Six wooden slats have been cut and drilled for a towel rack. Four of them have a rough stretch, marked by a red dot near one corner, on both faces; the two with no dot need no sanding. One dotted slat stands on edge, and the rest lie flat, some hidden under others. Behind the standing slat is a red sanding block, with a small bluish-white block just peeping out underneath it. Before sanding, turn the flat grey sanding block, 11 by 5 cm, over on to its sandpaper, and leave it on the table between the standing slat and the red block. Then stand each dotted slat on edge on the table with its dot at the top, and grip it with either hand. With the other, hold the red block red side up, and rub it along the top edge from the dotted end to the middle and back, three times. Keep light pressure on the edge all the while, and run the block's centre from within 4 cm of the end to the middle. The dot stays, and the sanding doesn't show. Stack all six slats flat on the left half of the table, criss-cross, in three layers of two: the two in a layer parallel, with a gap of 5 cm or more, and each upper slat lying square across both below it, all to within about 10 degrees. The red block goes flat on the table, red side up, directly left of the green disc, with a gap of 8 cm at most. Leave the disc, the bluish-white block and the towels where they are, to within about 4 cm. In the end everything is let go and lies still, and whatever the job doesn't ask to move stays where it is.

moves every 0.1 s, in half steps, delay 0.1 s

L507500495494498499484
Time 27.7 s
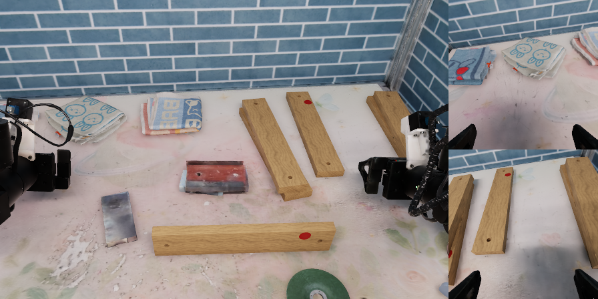C542 R580620377487546588599509510093 L420616379490542590599511506094

L515498492490496497484
L533494480479492493491
L544480476471486490500
L551476469463482487500
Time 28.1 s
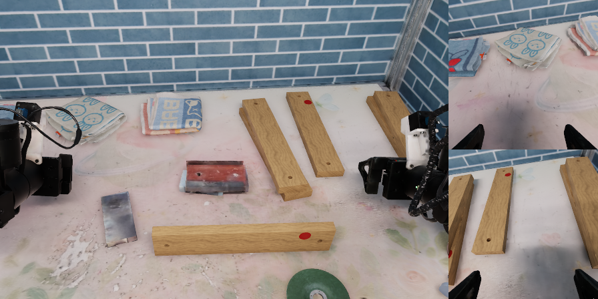C542 R580620377487546588599509510093 L424618377491549587599510505079

L548488458456476486500
L544508446445474486500
L541516435439472489500
L540512433439472489500
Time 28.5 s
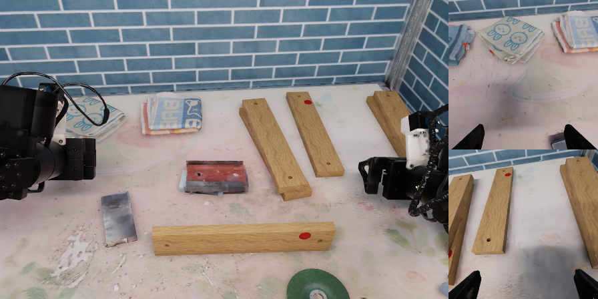C542 R580620377487546588599509510093 L436613374492564576600503508079

L540512431441472490500
L540518429439472491500
L541520425436472493500
L541512427440472494500
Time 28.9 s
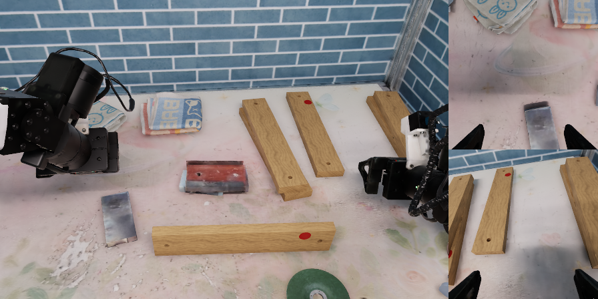C542 R580620377487546588599509510093 L446612367492582557599499515079

L538508431445474492500
L525508439454480494500
L516518446462484497500
L510526455470486498500
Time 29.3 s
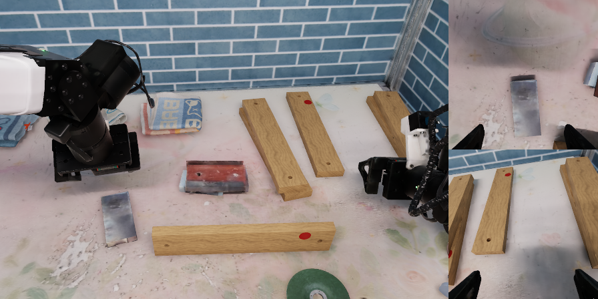C542 R580620377487546588599509510093 L454612361492593537597499524079

L513526463474490498500
L514522474480490497500
L510510483486492498500
L506508489492494499500
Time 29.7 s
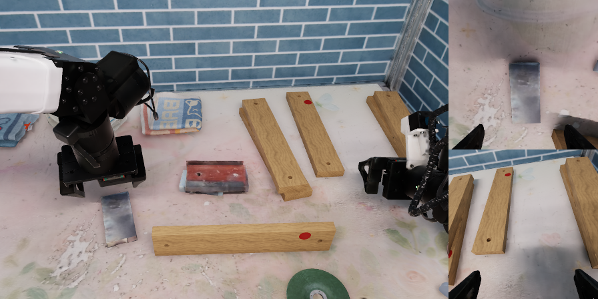C542 R580620377487546588599509510093 L456617356492597525596500529079

L501510492494496501500
L501514494494498501500
L499520494494498503500
L499520494
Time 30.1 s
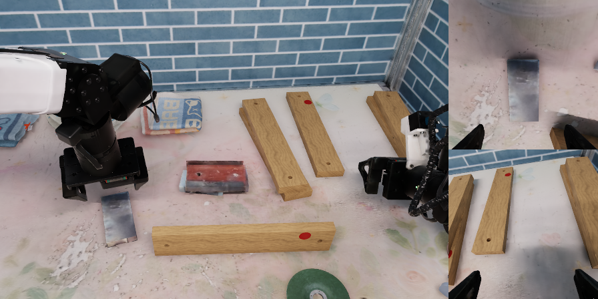C542 R580620377487546588599509510093 L457618355493597524596500530079

L499516494
L497512492
L497512492
L495512491
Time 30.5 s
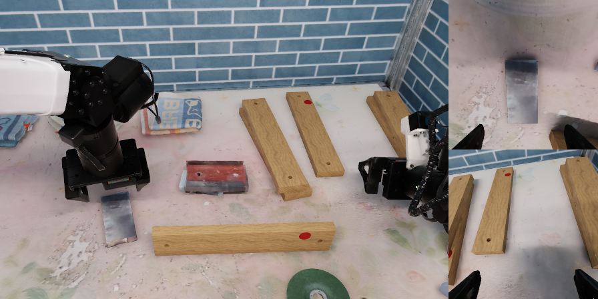C542 R580620377487546588599509510093 L457619356493597524595500530079

L495512491
L495510491
L495506491
L497502494
L497500495
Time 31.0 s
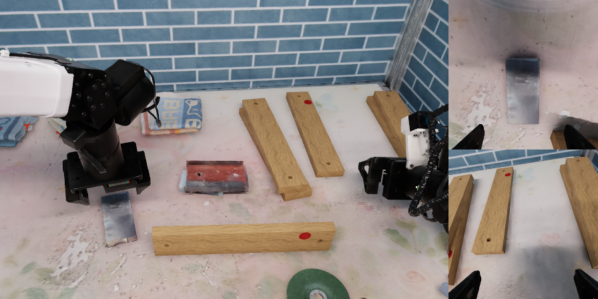C542 R580620377487546588599509510093 L457620355492597522595501530079

L496500497
L496498497
hold
hold
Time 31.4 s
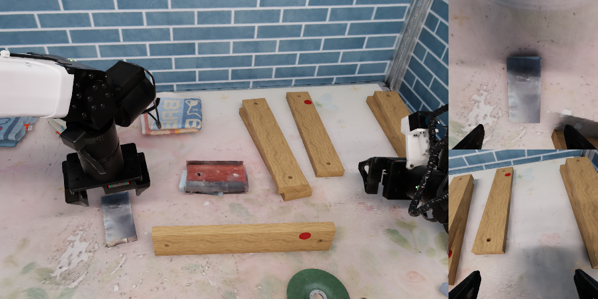C542 R580620377487546588599509510093 L457620355492597521595502530079

L500516500
L500532500
L500552498
L504558503502498498500
L507552509506498497500
L510542514508498497500
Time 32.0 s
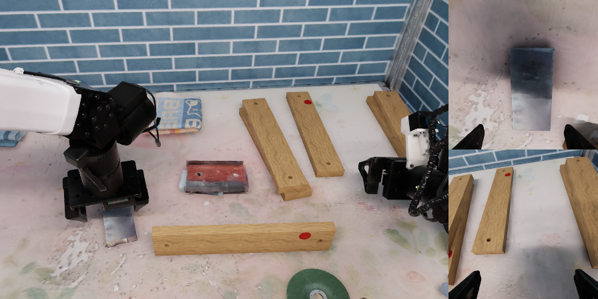C542 R580620377487546588599509510093 L456628352490598518595505530079

L510526516508498497500
L510520518508498497500
L506518515506498497500
L504520513506500497500
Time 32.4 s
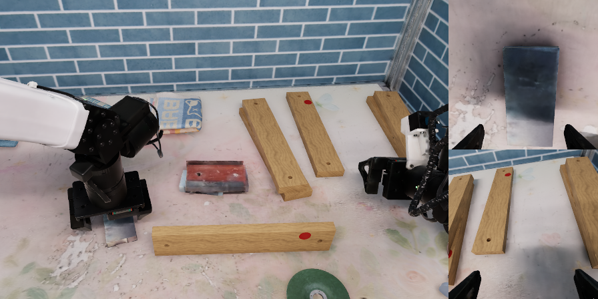C542 R580620377487546588599509510093 L456633352490598519595503531079

L503520510
L503518510
L505516511
L505516511
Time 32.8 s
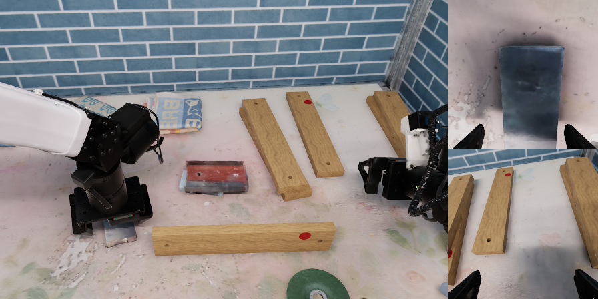C542 R580620377487546588599509510093 L456637352491598520595503531079

L505512511
L503506508
L503502508
L503502508
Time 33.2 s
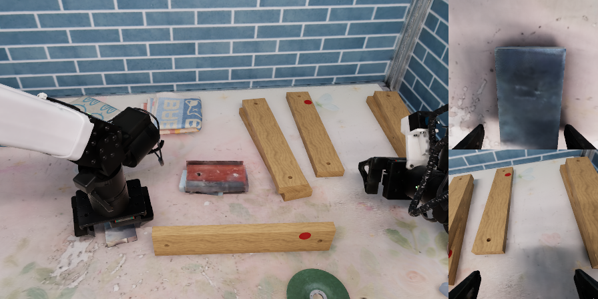C542 R580620377487546588599509510093 L457638352491598520595503531079

L501502506
L501502506
L501500506
L501500504
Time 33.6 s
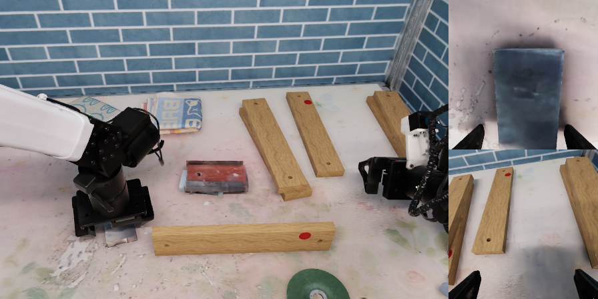C542 R580620377487546588599509510093 L457638353491597521595502531079

hold
hold
hold
hold
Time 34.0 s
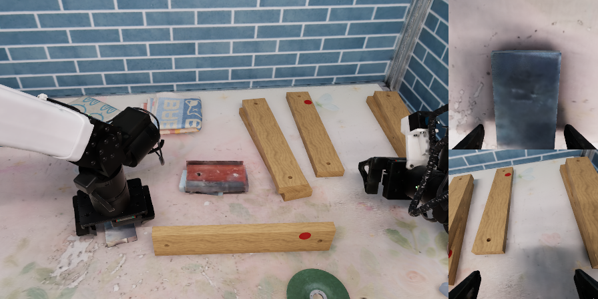C542 R580620377487546588599509510093 L457638353492597522595501531079

L500500500500500502460
L500500500500500502460
L498500500500500502460
L500498500500500500460
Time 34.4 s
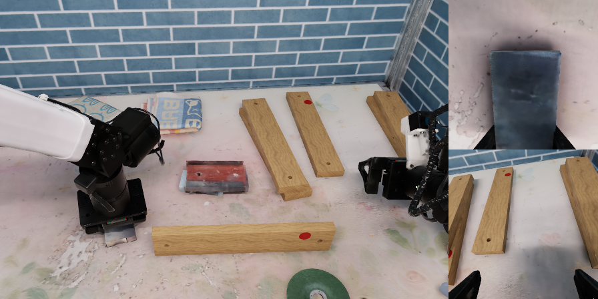C542 R580620377487546588599509510093 L457638353491597521595502531051

L500498500500500500460
L500498500500500500460
R492494499497498504500 L501472504502500500490
R482490498497494508500 L505446509504500499490
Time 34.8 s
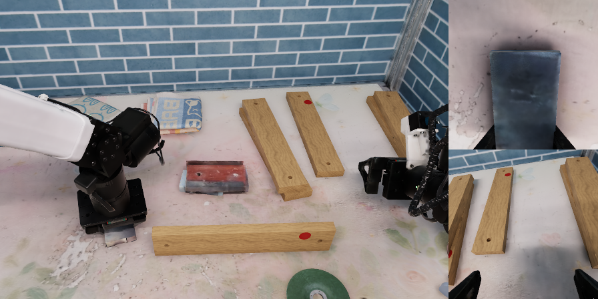C542 R580620377487546588599509510093 L457638353491597521595502531051

R460474496491486521500 L509418511505500493490
R438452497490480531500 L511396510508502489490
R417436499488472541500 L522400505510506475490
R404436493483468546500 L533418498509510465490
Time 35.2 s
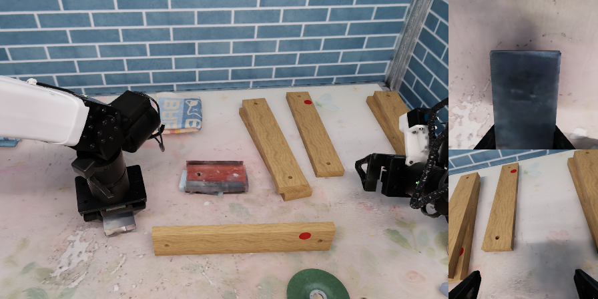C542 R576617377480549585598517513093 L458630355492597523595500531051

R399450484477466549500 L543436498508514455490
R398456478473466551500 L548440505509516449490
R396458475472466553500 L553444507512516443490
R398456476474466553500 L561444511517518440490
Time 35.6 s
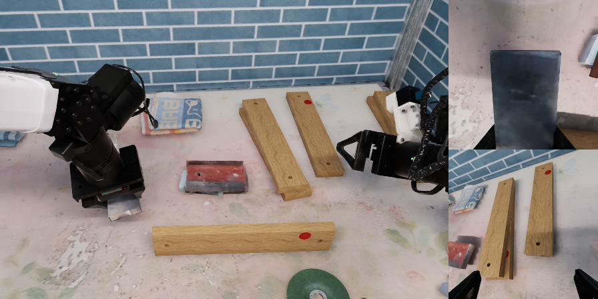C542 R563609377459549577589538524093 L462621355510596526595482527051

R398456478474466553500 L565446513519520438490
R400460478474464553500 L568442518521520436490
R400464480475464551500 L568438522525520435490
R402464478475464551500 L570432522527520435490
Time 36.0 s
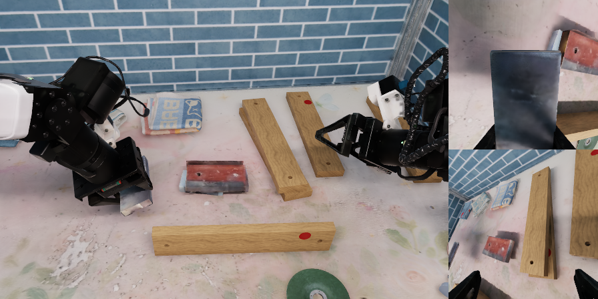C542 R550604376438544564574560531093 L469618356534589529589459522051

R402460478475464551500 L570428522530520433490
R403452482479466552500 L571422524530520433490
R405446487481466552500 L569418524530520431490
R407440487485466552500 L567414524530520431490
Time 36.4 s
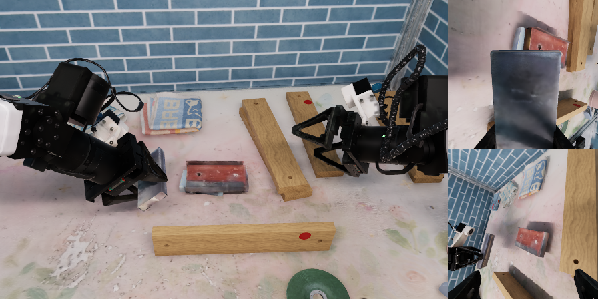C542 R535601373419535547551581529093 L477614357560573532574434512051

R409436489485466552500 L565412523530520431490
R409434489487466553500 L564412521530520431490
R409432489487464553500 L564414521530520431490
R411430488489466553500 L560418517530520431490
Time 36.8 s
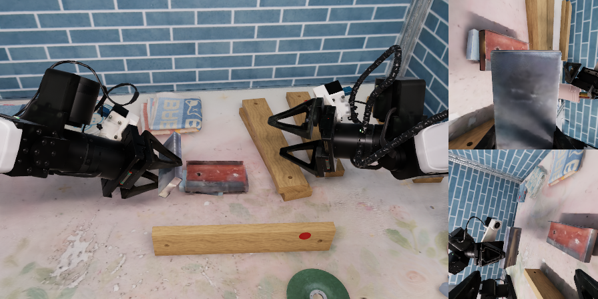C542 R522598371407518532526594523093 L486608360579551534554416503051

R439438489496474540500 L545426512526518447490
R445438492502480531500 L539422510527516453490
R450442495505484523500 L535418507528516457490
R446452496505486519500 L532428502526516459490
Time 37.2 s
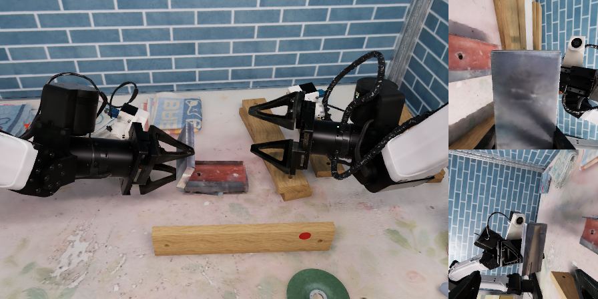C542 R514594371403505523510598519093 L491604362588535533537407498051

R450466495502488514500 L527440498521516465490
R466476497503492510500 L521446495520514473490
R473480502503496508500 L521442493520514473490
R475484505505498507500 L521444493520514471490
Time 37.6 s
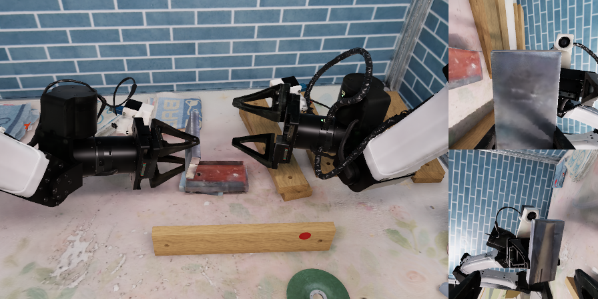C542 R507590370402499517503598519093 L493601365592522533525404493051

R475486507503498505500 L523450491520514471490
R475488507 L522452487520514473490
R477488507 L520448487520514474490
R483492506 L518444486522514475490
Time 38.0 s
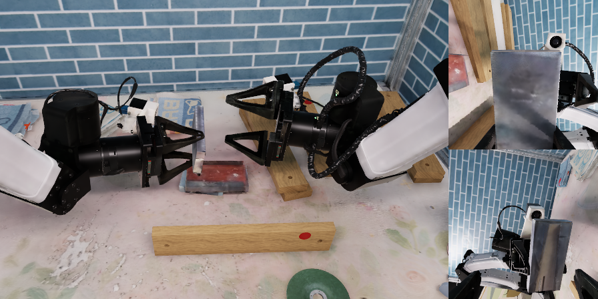C542 R504589370401497516501598520093 L496598366594511532514402491051

R489496507 L518448486522514475490
R491498505 L514454486521512479490
R493496505 L510456485518512484490
R493496505 L506454485520510489490
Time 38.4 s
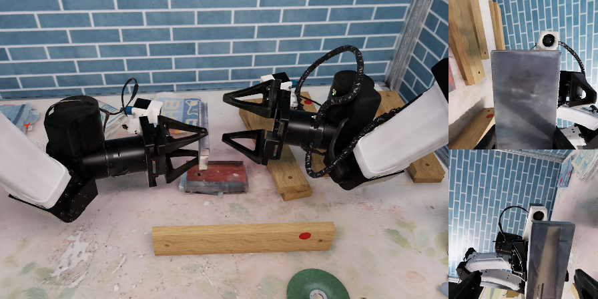C542 R503589370401497516501598520093 L498597366595504531508401489051

R493496505 L506458485518510490490
R494496503 L506462485517510492490
R496498501 L506464487515510492490
L504470488515508494490
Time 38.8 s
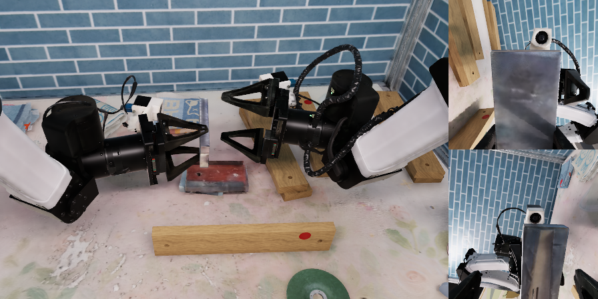C542 R503588371401497516500598520093 L498595365596500529505401486051

L503476492511506495490
L503482496508502497490
L502488500
L500492502
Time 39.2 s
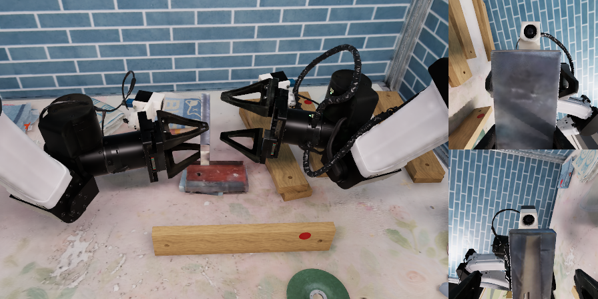C542 R503588371401497516500598520093 L499592364596498526503402482051

L500496502
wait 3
R494502501
R488506502
R481506503
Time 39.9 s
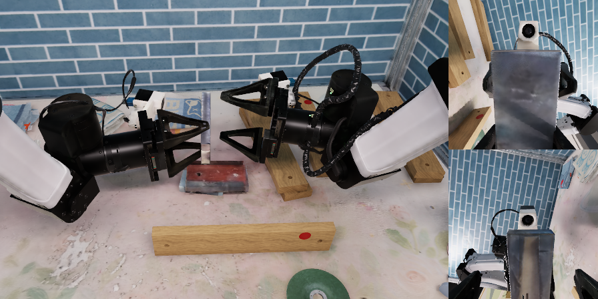C542 R502588371401497516500598521093 L499592364597497526502402481051

R479506503500502502500
R481502503
R483500504
R483498506
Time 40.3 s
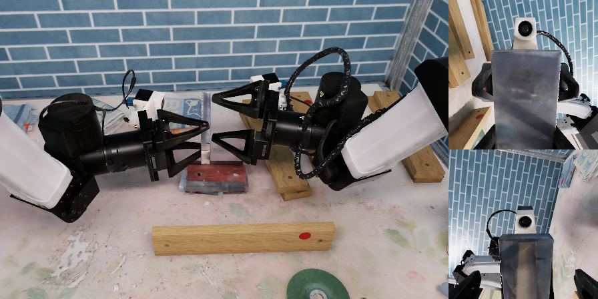C542 R499589371401496516500598520093 L499592364597497526502402481051

R483498506
R487500504
R494502503
hold
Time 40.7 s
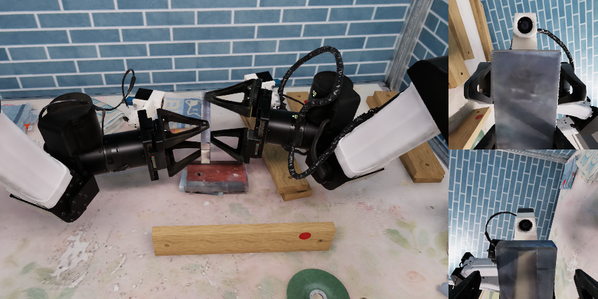C542 R496589372401496516499598521093 L499592364596497526502402480051

hold
hold
hold
R500502500498500500460
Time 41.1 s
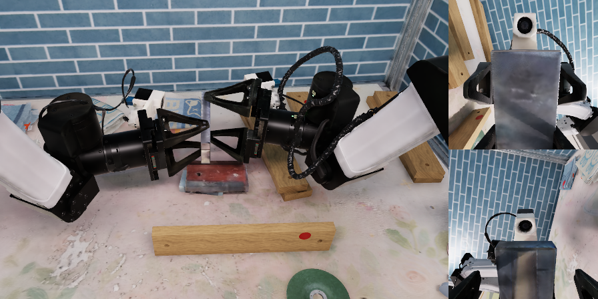C542 R496589372402496517499598521093 L499592364596497526502402480051

R500502500498500500460
R500502500498500500460
R500502500498500500460
R500502500498500500460
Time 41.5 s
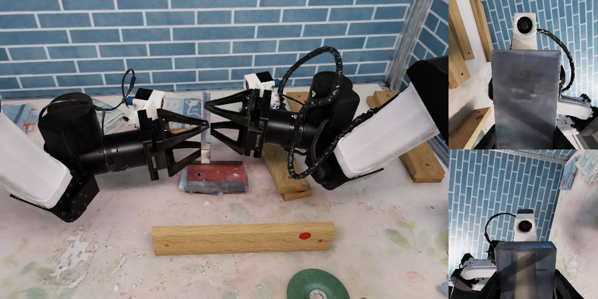C542 R496589372402496517499598521051 L499592364596497526502402480051

R500502500498500498460
R500502500498500500460
L500500500498500500531
L500500500498500500531
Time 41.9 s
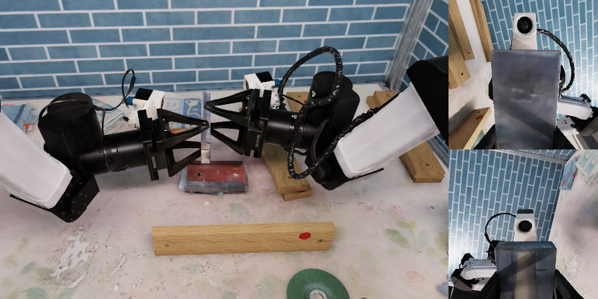C542 R496589372402496517499598521051 L499592364596497526502402480052

L500500500498500500527
hold
hold
hold
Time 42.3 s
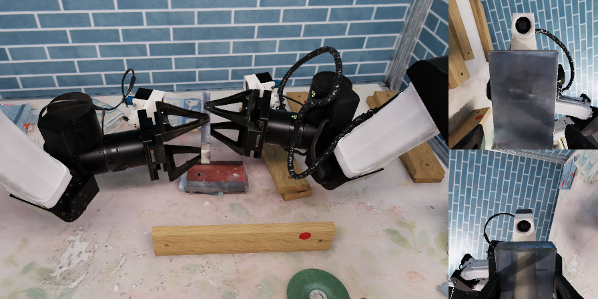C542 R496589372402496517499598520050 L499591364596497526502402481080

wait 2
R521500495502500498490 L486502496
R542500492 L475502492
R550506487509494491490 L448506485502502502500
R555506481516488486490 L427510476
R539492481518488490490 L438506479506504503500
R518492474524480485490 L453508473515510506500
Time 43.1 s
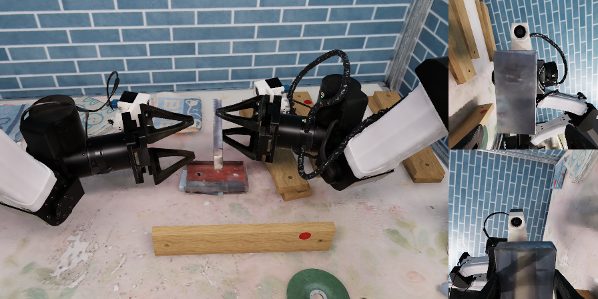C542 R502593373401500517504598519050 L491593363596498528503402482081

R502502474527474478490 L466510469525514510500
R499506476532468470490 L467520465532518515485
R502504474537466467490 L466526469538518517485
R505510466537464467490 L472528468540520520491
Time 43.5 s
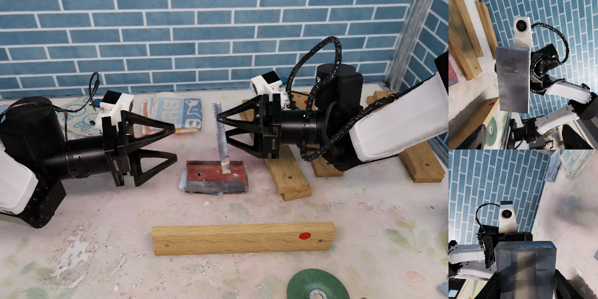C542 R502594373401511508513594531050 L486593361597500524506404473071

R510520459533462466490 L474532466539520522500
R511528451529462466490 L474536466539520522500
R509532449527460465490 L474538466539520522500
R509544449523462463490 L474542468537520521500
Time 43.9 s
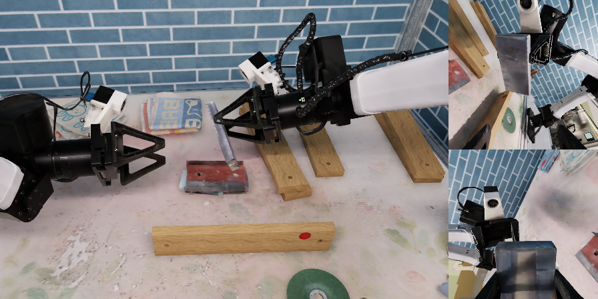C542 R502594372404527498522583552050 L482596357598505518513412454066

R509554451522464461490 L474540468537520521500
R511552451522464461490 L472536470539520522500
R513544453522464461490 L472536470540520520500
R512538459524466461490 L472538466536520519500
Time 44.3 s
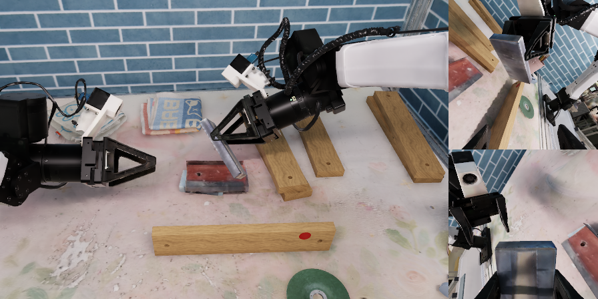C542 R501599370412546489527569567050 L478600355598514513519426436066

R513534461523466463490 L473540460534522519500
R513534463523466463490 L472538458534522517500
R513534467523466463490 L472536458534522517500
R513534467523468463490 L472538458532520517500
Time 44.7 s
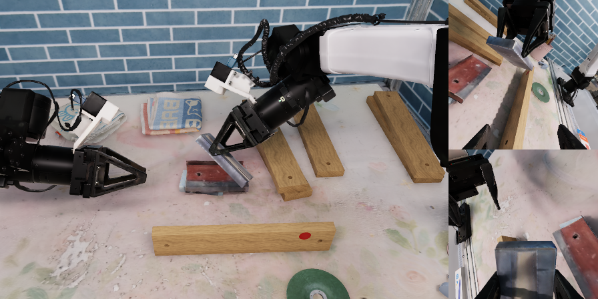C542 R501603367424563484527552581050 L474603353597523509521443420066

R512532469523468463490 L472542458530518518500
R514532472523468463490 L471544462528518518500
R514530476524468461490 L470542466528518518500
R515530476524470461490 L472540468530518516500
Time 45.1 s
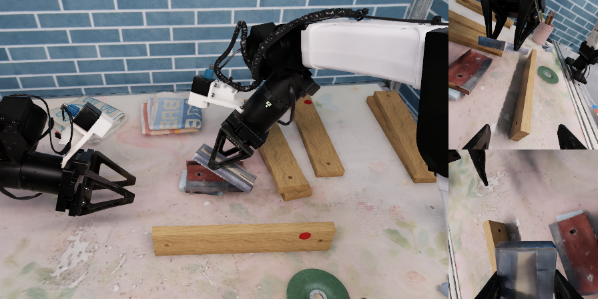C542 R501607365439578485522534591050 L470607348595531506519462409066

R515530476524470461490 L472538468530516516500
R517530476524470461490 L472536468528516516500
R517528480524470461490 L472536468528516516500
R517528482524470461490 L474536466528516516500
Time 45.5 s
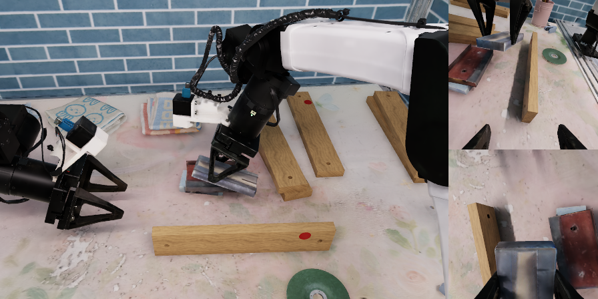C542 R500611362457590490512517598050 L466612346592540506514483403066

R516528484524470461490 L477536462526516516500
R516534484519476466490 L495532467519512511500
R518538488512482473490 L510528475511508508500
R519540491507486481490 L519524482506506503500
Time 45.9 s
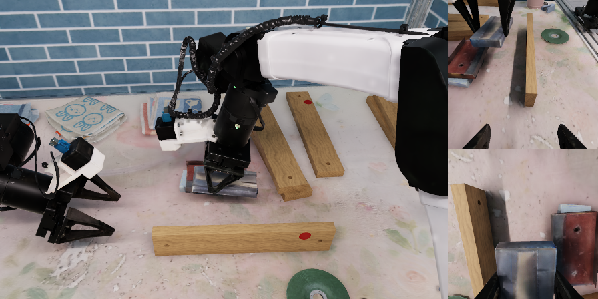C542 R500614361473596499500502600050 L464616343588547507509499400066

R519542491504490484490 L520520489504504501500
R516534488500492488490 L513514492
R510530487497494492490 L511512491
R508528487495494495490 L513510492493498495500
